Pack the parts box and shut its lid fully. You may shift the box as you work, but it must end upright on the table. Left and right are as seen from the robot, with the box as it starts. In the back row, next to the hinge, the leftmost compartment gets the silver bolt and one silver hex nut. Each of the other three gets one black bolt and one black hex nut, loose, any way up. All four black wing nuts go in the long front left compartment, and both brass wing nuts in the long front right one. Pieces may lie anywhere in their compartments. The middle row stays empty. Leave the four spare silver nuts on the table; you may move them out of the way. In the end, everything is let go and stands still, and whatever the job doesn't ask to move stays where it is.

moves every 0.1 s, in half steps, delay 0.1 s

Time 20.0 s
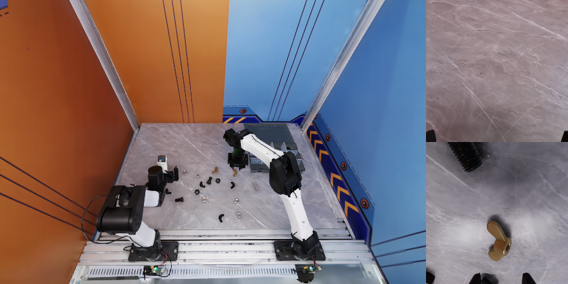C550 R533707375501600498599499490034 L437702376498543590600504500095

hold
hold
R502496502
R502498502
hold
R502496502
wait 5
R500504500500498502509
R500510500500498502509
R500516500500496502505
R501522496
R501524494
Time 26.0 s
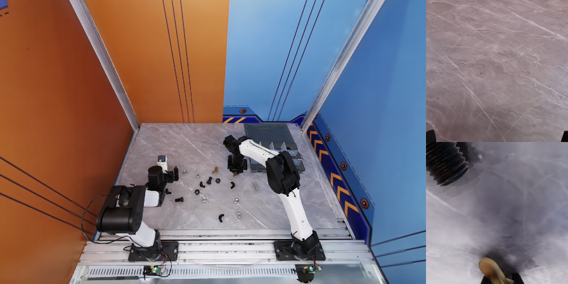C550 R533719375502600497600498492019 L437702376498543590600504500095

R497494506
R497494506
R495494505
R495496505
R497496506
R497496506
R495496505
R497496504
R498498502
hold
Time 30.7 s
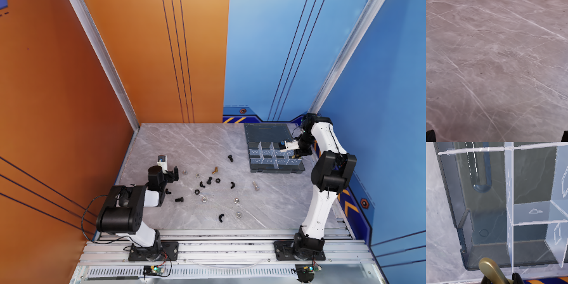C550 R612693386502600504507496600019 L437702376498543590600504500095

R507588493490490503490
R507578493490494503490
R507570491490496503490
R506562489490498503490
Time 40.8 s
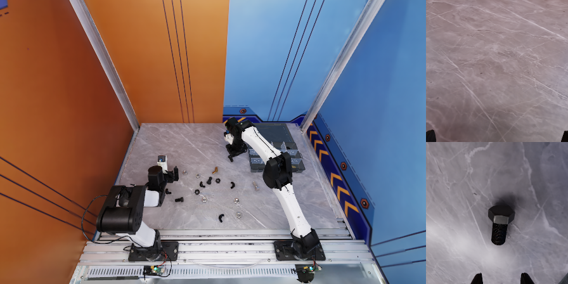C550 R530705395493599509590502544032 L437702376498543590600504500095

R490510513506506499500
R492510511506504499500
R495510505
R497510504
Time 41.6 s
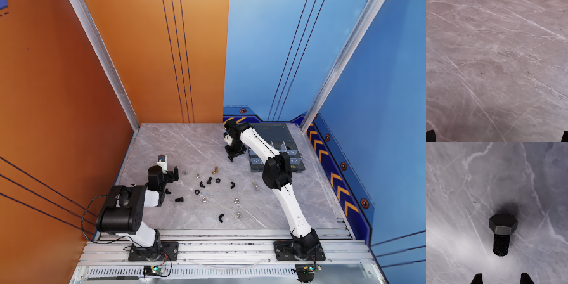C550 R529707396493599511591502542032 L437702376498543590600504500095

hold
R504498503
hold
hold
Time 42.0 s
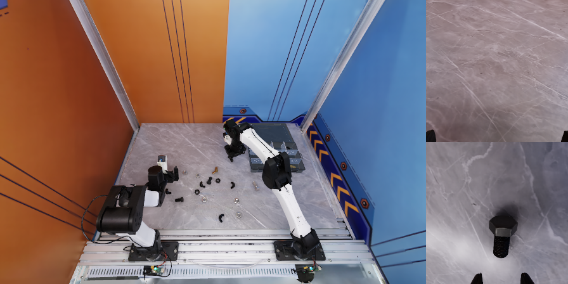C550 R529707396494599512591500542032 L437702376498543590600504500095

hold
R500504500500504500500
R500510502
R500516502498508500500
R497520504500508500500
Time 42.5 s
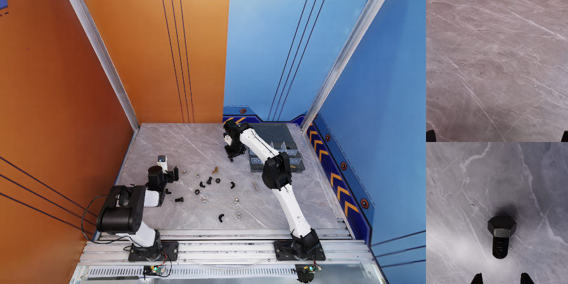C550 R529707396494599512592500540032 L437702376498543590600504500095

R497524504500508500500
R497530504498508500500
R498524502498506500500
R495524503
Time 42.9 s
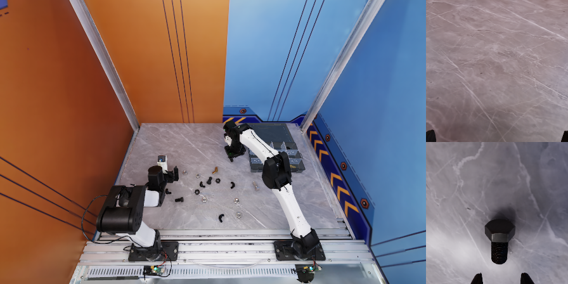C550 R529709396495599512593500537032 L437702376498543590600504500095

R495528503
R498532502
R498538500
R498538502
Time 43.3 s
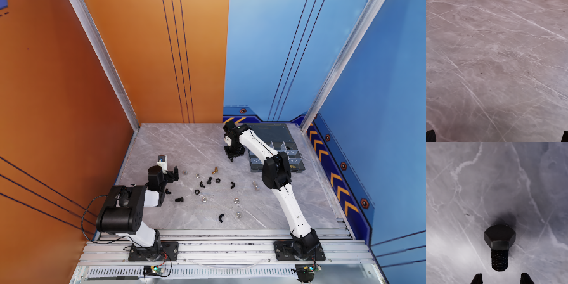C550 R529711397495599513594500535032 L437702376498543590600504500095

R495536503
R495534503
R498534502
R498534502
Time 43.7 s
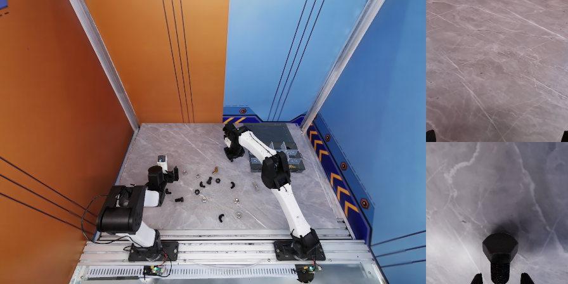C550 R529714397495599513594500535032 L437702376498543590600504500095

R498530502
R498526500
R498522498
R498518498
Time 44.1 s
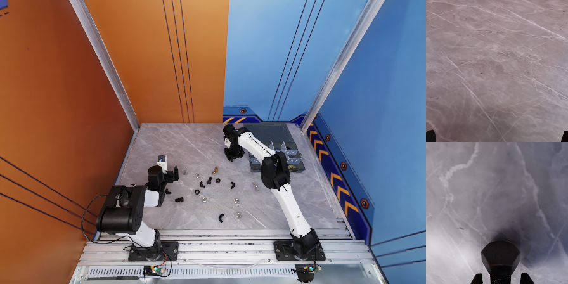C550 R528716398495599513594500535032 L437702376498543590600504500095

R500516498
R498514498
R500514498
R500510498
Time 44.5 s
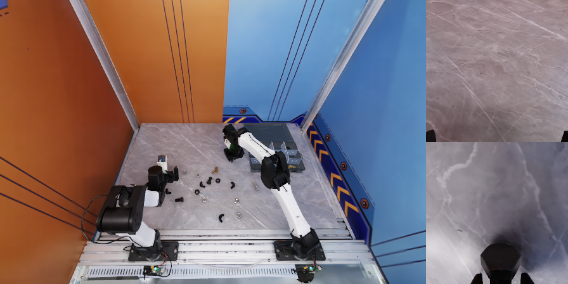C550 R528717398495599513594500535032 L437702376498543590600504500095

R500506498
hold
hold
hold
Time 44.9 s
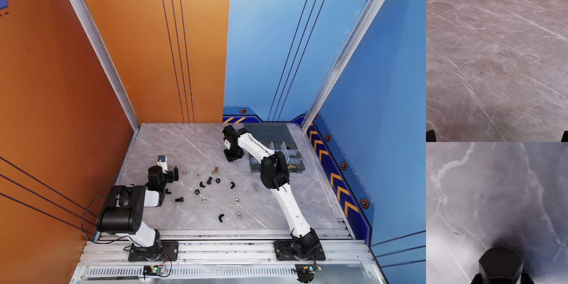C550 R529719398495599512594500535032 L437702376498543590600504500095

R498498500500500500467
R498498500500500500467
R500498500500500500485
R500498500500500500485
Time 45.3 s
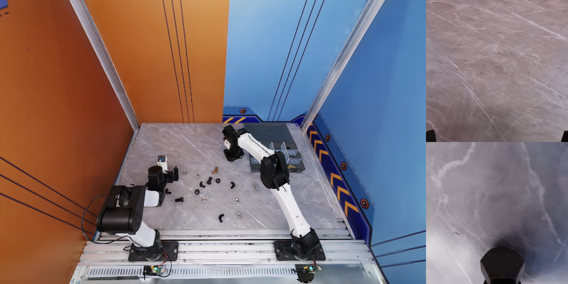C550 R529719397495599512593500535015 L437702376498543590600504500095

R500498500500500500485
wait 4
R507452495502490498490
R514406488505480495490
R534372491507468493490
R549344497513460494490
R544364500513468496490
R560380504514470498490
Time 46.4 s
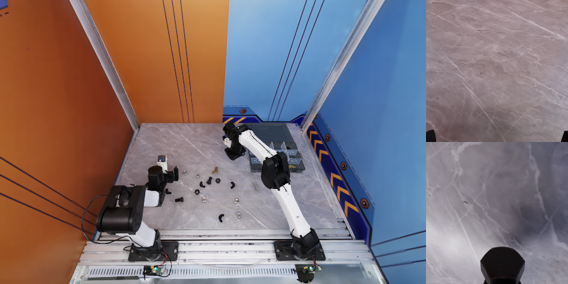C550 R531709395498599510588497548015 L437702376498543590600504500095

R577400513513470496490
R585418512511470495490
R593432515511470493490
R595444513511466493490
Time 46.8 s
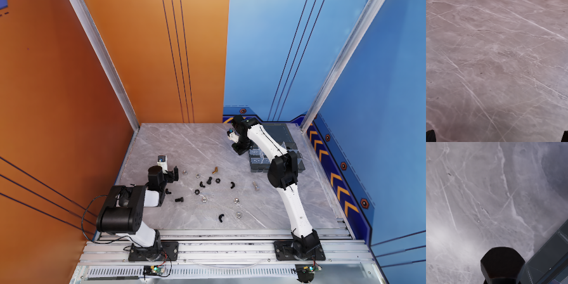C550 R541700396499599512581494559015 L437702376498543590600504500095

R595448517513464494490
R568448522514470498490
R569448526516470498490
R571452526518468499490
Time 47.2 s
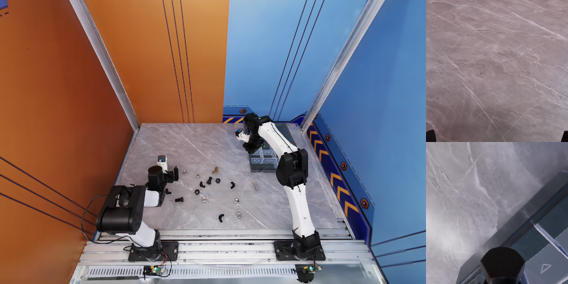C550 R555699398501599511572491568015 L437702376498543590600504500095

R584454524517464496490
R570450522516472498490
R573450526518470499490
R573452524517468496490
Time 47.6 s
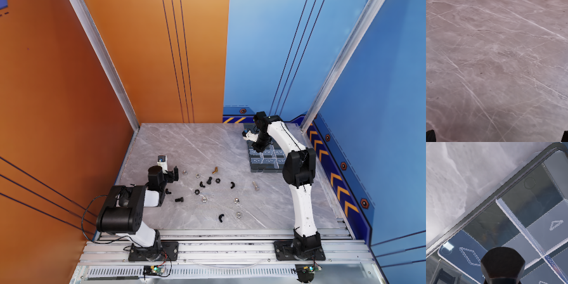C550 R566698400502599513563489577015 L437702376498543590600504500095

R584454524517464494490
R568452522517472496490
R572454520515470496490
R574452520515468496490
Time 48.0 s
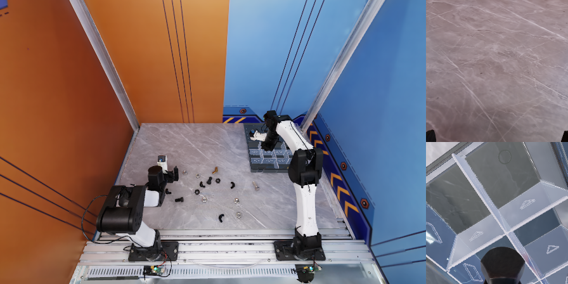C550 R578699403503599515552486584015 L437702376498543590600504500095

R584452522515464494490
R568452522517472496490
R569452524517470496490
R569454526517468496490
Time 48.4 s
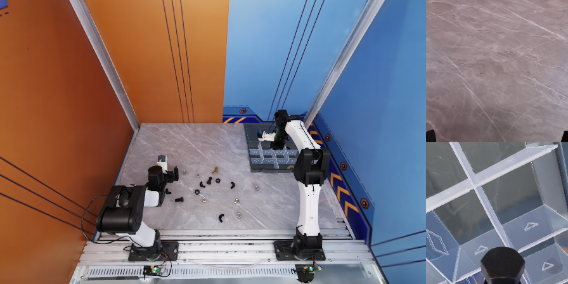C550 R590698404505599516541484590015 L437702376498543590600504500095

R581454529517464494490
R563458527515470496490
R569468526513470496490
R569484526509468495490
